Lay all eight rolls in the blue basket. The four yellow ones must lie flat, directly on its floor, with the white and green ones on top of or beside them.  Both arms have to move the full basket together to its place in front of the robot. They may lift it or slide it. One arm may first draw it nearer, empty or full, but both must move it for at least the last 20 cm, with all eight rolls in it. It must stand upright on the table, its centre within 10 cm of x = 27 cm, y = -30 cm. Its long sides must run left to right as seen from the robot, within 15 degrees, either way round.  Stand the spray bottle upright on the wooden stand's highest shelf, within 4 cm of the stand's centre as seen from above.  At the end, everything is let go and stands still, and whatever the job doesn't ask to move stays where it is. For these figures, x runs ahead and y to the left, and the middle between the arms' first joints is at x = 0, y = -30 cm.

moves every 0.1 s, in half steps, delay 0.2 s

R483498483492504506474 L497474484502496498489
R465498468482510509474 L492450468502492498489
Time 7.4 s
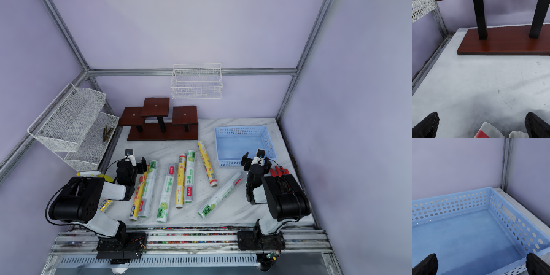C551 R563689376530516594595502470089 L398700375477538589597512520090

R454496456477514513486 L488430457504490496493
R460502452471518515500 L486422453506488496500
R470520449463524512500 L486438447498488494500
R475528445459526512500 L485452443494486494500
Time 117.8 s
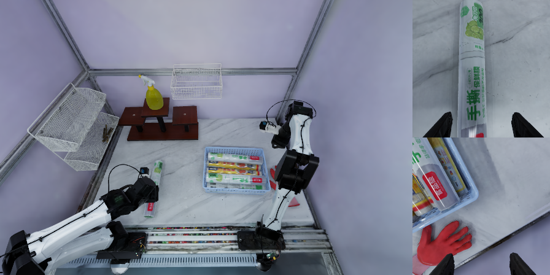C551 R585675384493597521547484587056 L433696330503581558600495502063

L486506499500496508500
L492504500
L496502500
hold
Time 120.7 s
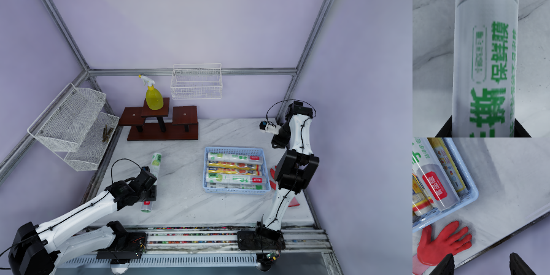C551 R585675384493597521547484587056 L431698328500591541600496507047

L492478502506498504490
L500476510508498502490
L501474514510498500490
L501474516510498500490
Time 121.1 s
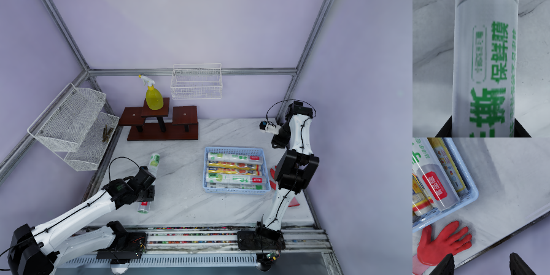C551 R585675384493597521547484587056 L430697325498593537600500507047

L501478514510498500490
L500488508506498500490
L500496504
hold
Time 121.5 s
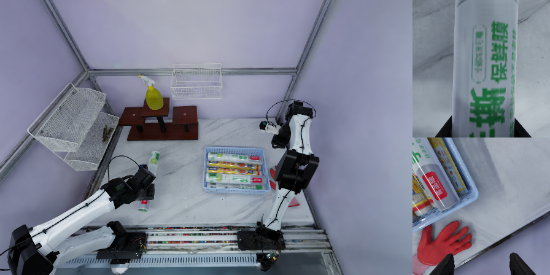C551 R585675384493597521547484587056 L430694327498591541600500507047

hold
hold
R478516507496488500471 L527496513500514500490
R453532514490476498471 L557492525500530500490
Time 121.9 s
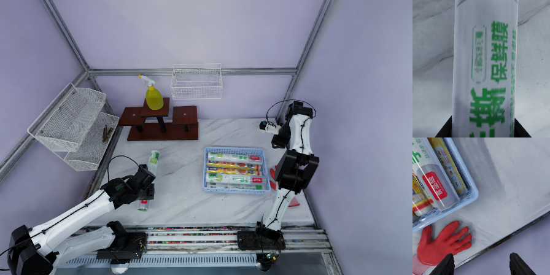C551 R585675384493597521547484587056 L430694327497591541600500507047

R453534514490476498485 L557494525500532498490
R443546515488472497500 L569494527502540496490
R445550515486470497500 L577494528500544496490
R453544514488474497500 L575494526500542496490
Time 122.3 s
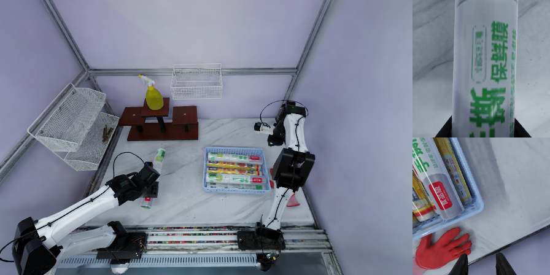C551 R578678385492598518538486591027 L435693330500591542600501498047

R447550518486470495500 L585492530500546494490
R443546519488466495500 L587492530500548494490
R451534518490470496500 L579492526500544494490
R447536518488468495500 L587492528500548494490
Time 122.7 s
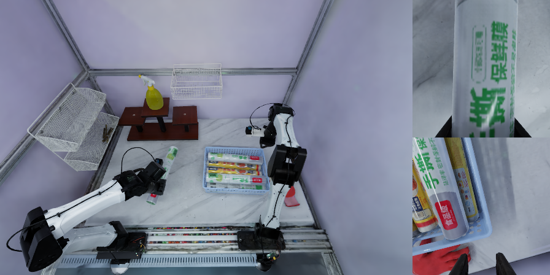C551 R570686387491599510525493597027 L444692334507591541598502481047

R443540515486466495500 L591492528498552492490
R453536512488472495500 L581494524498546492490
R470524501490482498500 L587492524500550492490
R492508494494492498500 L593490524500554492490
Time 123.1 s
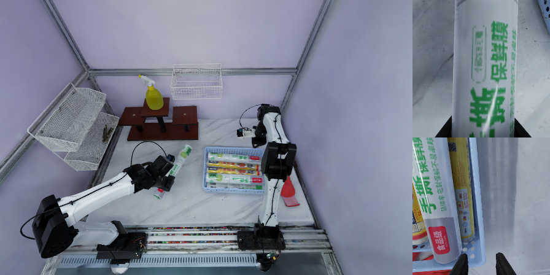C551 R561692391491600504509497600027 L454690339514591538593502462047

R502498496 L583492522498546492490
R506498496 L589492524498550492490
R504498496 L593492522498554492490
R504496496 L581494516498548492490
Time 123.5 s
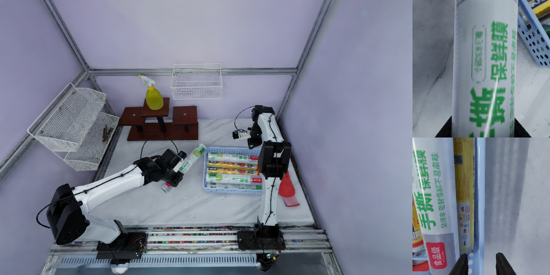C551 R557694391492600501503499600027 L464689344521591535584501445047

R504496496 L585496514496550492490
R504498498 L590496512496554492490
L582496512496548492490
L586496510496552492490
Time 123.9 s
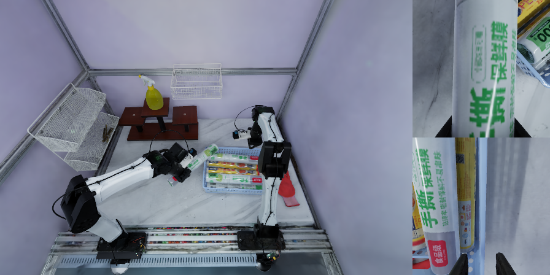C551 R558694391492600501502499600027 L475687349527591531572502430047

L586498508494556494490
L578498506492548494490
L582502506492552494490
L584504500490556494490
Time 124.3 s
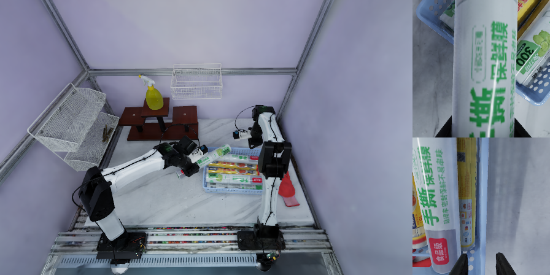C551 R558693391492600501502500600027 L486685355533591526557502418047

L574506497490550494490
L580510498492552494490
L580514494492556496490
L572512493490548494490
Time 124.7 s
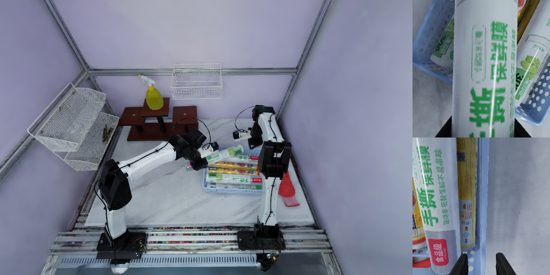C551 R558694391492600500502500600027 L496684360537591519540503409047

L576518494500546498490
L578524494508546502490
L572522495510540500490
L576528502514540503490
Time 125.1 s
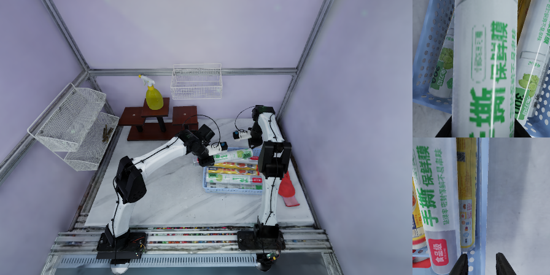C551 R558694391492600500502500600027 L506685364539591515523506403047

L574534509518538505490
L565528515516532503490
L542534502508524500490
L519536489498518500490
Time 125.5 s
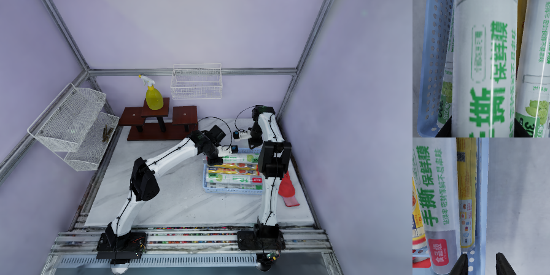C551 R558694391492600500502500600027 L517687366539590519507518402047

L511552486488514495490
L513570489480512491490
L515576489478510489490
L521574487479510485490
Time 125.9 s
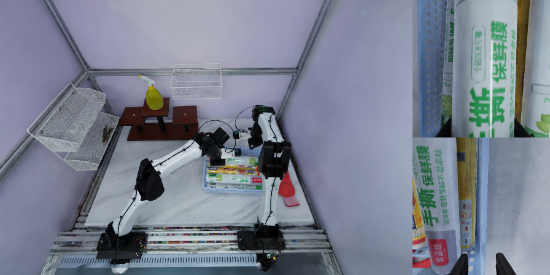C551 R558694391492600500502500600027 L519692367537591519501520402047

L520576491481510485490
L523576487481510487490
L523558487483510487514
L519546485484510489509
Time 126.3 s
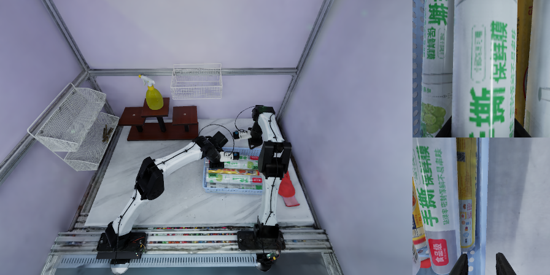C551 R558694391492600500502500600027 L519700367538591515501516401047

L517532483486510489508
L509532480486508493500
L503536478484508497500
L499538476482508499500
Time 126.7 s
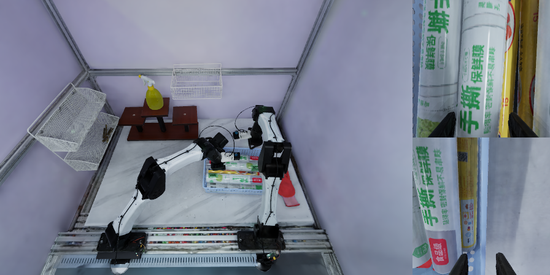C551 R558694391492600500502500600027 L521702368541590515500516401056

L499506478486508497500
L497474482492506498500
L497466484496506500500
L491442474
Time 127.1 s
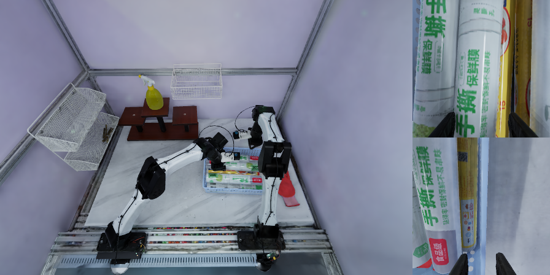C551 R558694391492600500502500600027 L522702367544589511499513401056

L490418465502504500500
L490416465
L483422445502502506471
L478438423501500516471
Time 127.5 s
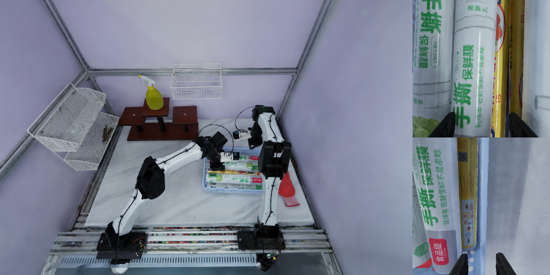C551 R558694391492600500502500600027 L520700365542590509499511401056

L472462417497498522484
L464484410495496526500
L458494416495494528500
L453494426495492526500
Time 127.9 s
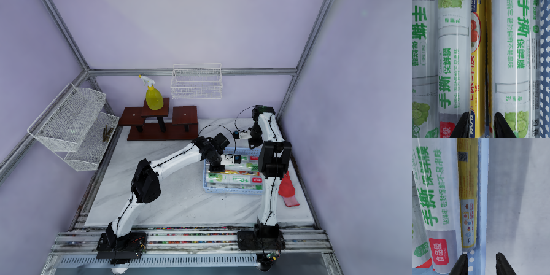C551 R558694391492600500502500600027 L519693355537592508495511401027

L464482446499492518500
L470476455501492514500
L474474461501492512500
L474476461501494512500
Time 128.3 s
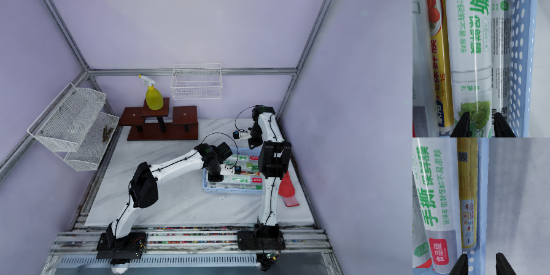C551 R558694391492600500502500600027 L515696345525597505495506400027

L476478463500496510500
L477478469500496508500
L479476473502496508500
L481474475502496506500
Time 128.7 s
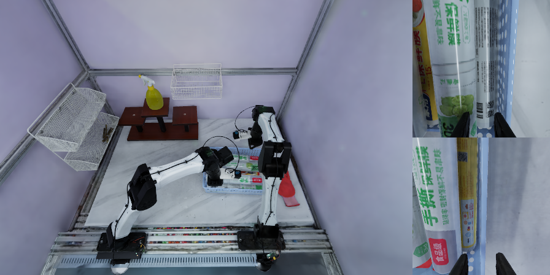C551 R558694391492600500502500600027 L513697340520598504496505400027

L481474471502496506500
L481474471502496506500
L483474477502498506500
L485472483
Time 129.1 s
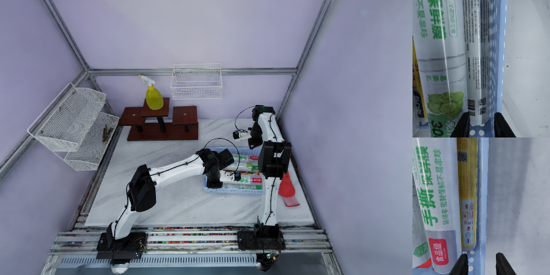C551 R558694391492600500502500600027 L512697337517598504497505400027

L486472489
L486472491
L490472492
L490472494
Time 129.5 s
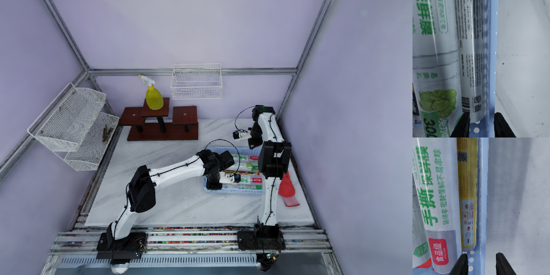C551 R558694391492600500502500600027 L511698336515599504497504400027

L492474494
L496480496
L498488498
hold
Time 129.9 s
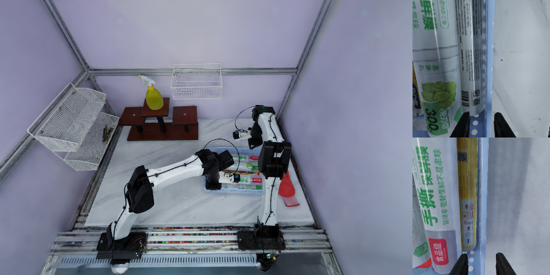C551 R558694391492600500502500600027 L510695335515599505498505400027

hold
hold
L504500502
L504500502
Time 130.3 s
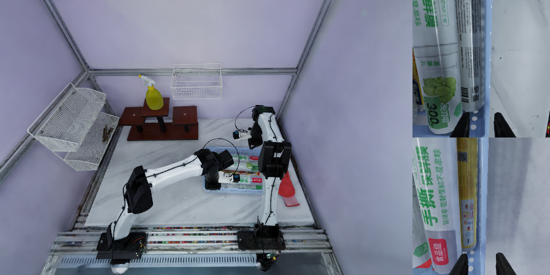C551 R558694391492600500502500600027 L509694335514599505498505400027

L504500502
hold
hold
hold
L502504500
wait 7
R498526500 L500530498
R498552500 L500556498
R498574498 L498582494
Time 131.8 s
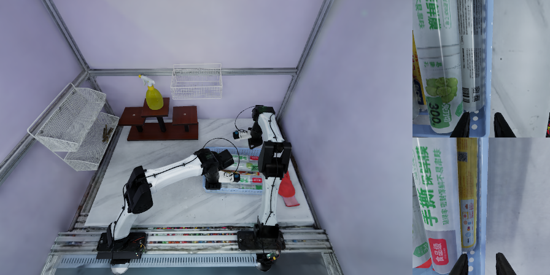C551 R558694391492600500502500600027 L510693335515599505498506400027

R498576502 L496588494
R498546510506498500495 L504558498500498496495
R499522512506498500495 L506530500502498496495
R500506510506498500490 L508512502502498496490
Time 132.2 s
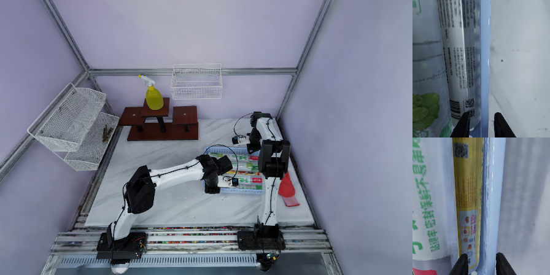C551 R558705389492600497502503600026 L509704334513599504498505400026

R498504502502498500490 L500510498500500500490
R498504498500498502491 L494512496498500502490
R498504494498498502493 L492512496498500502493
R498504494498498502494 L492512498498500502494
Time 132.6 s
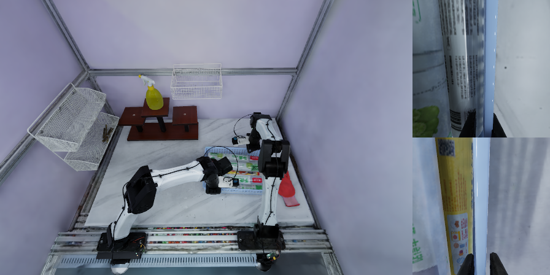C551 R558706391492600501502499600014 L510706335516599506498506400014

R498504494498500502495 L494508500500498502495
R498502498500500502495 L496502502
R498502496500500502495 L496502504
L496502502
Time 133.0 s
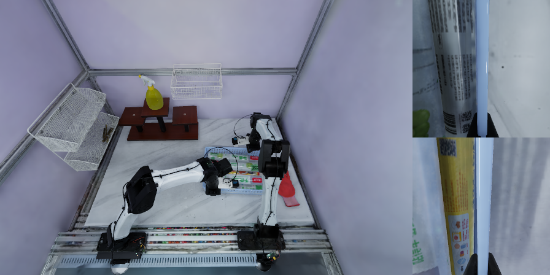C551 R558706391492600500502500600006 L510707334516599505498505400005

R498502496500498500505 L496502502500500500505
L498500502
R482502493 L482500497
R467502488 L468502491500500502500
R443502483 L445502481
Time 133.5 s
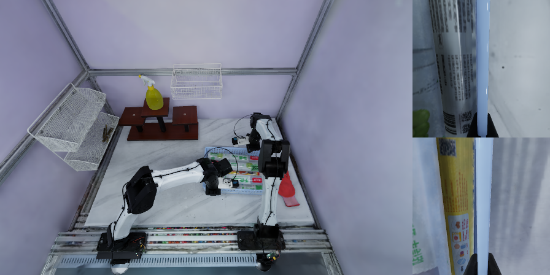C551 R558707391492600500502500600006 L510707334516599505498506400005

R421502478 L423502476498498506500
R399502477498496502500 L403502471496498508500
R389502477 L393502471494498510500
R409502484 L411502478496498510500
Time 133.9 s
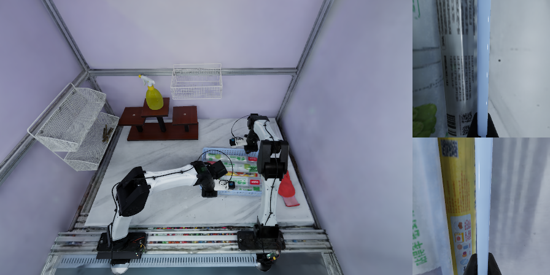C551 R553707388493600500503500600006 L505707332520598507499508400004

R409502484 L411500480495500512500
R407502484504498502500 L409500480498500510500
R407502486 L409500480498498510500
R397502483504496504500 L401500475495498512500
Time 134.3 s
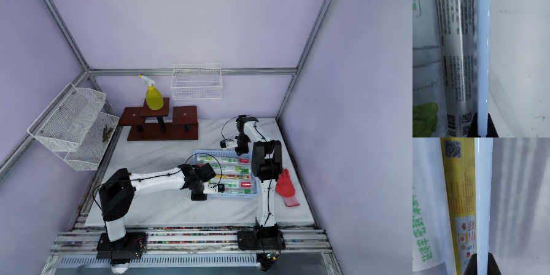C551 R541707385494600498502502600006 L494707328521598507500507400004

R395502485504496504500 L399500477497498512500
R401502485504496504500 L403500479498498510500
R397502483504496504500 L399500477498498510500
R395502483504496504500 L397500477498498510500
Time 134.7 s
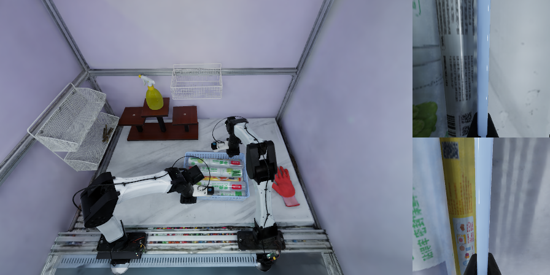C551 R529706382494600498501502600006 L482707324521598506501506400004

R402502487504496504500 L407500478498498510500
R400502487504496504500 L405500478498498510500
R396500487504496504500 L403500477498496510500
R412502490504496504500 L417500482498498510500
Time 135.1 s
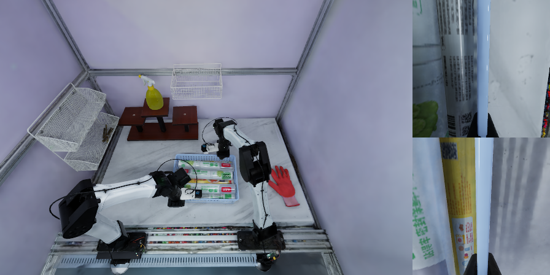C551 R516706379494600499500501600006 L469707321521598506501506400004

R410500490504496504500 L415500480497498512500
R410500490504496504500 L415500480497498512500
R410500490504496504500 L415500480498496510500
R414500488504494504500 L419500478498498510500
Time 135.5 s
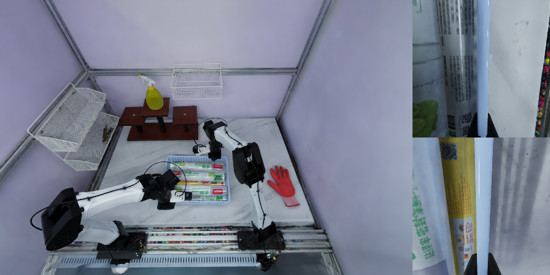C551 R505706376494600499500501600006 L459707318521598507502506400004

R438500493504496502500 L443500483495498512500
R460502498 L462500490496498510500
R474500503504496502519 L476500495496498510520
R476500503504496502519 L478498495498498510520
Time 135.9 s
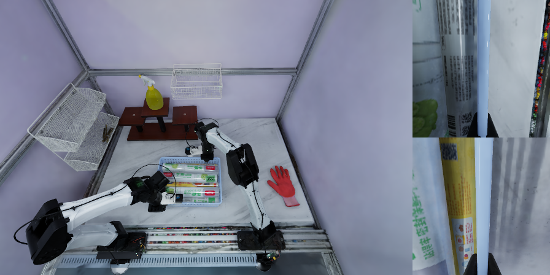C551 R496707374493600499499501600006 L450707316520598507503506400004

R478500503504496502513 L482498495498500508514
R484498505 L492496494
R490496508 L498496496
R494496508 L502494500
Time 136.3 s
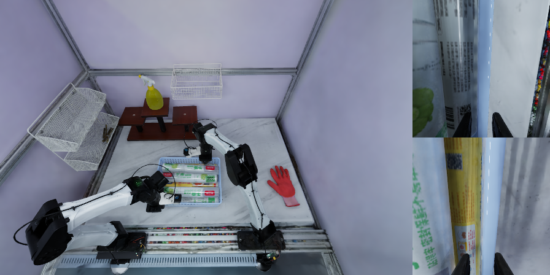C551 R494707374493600499497501600024 L447708315515599506504506400024

R500466504 L498464500
R504438500 L496434498
R520408497500506500500 L484404499
R539398490498510500500 L470392497
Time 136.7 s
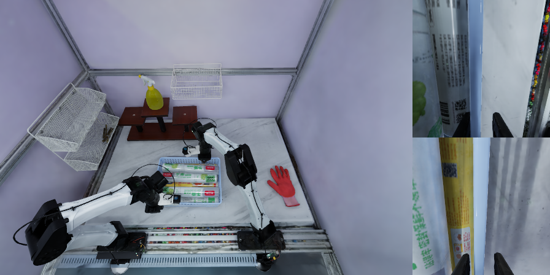C551 R492705376492600502497498600024 L446706314514599505504505400024

R565402485498520502500 L448404492
R581400486502530506500 L437418487492504504500
R569414485504526506500 L453452482490506504500
R543438484502518506500 L477478479490508502500
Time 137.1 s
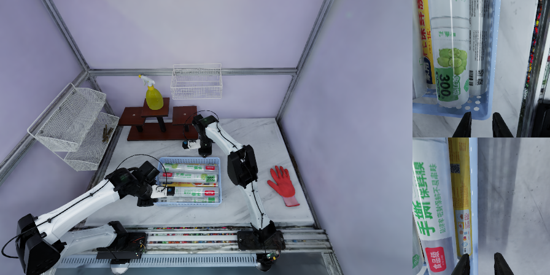C551 R495694377490600503500497600024 L442689317517598510507509401024

R519468483498510504500 L497494480492510500500
R507488480496504502500 L507496488494508498500
R509490482 L510496494498506496500
R509490482 L510494496498506496500
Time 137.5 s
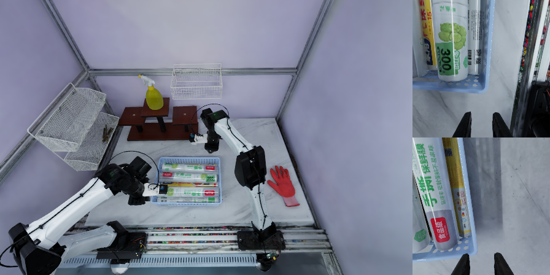C551 R501685378488599507509494599024 L436685316514599507506506400024

R507486486 L510494500
R504480492 L508496500
R502482496 L506498500
R502492498
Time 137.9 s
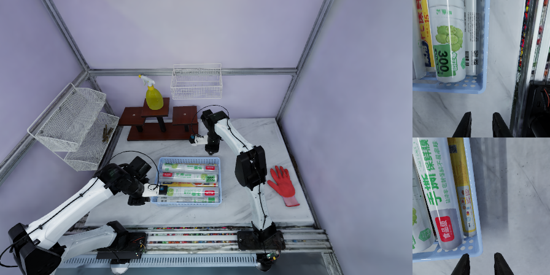C551 R502686376488599504510497599024 L437684315515599506504505400024

hold
R502506502
R502504502
R500504502
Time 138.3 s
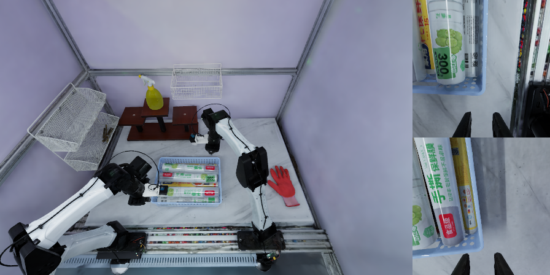C551 R502684375487599506510496599024 L437684315516599505503505400024

hold
hold
R502504502
hold
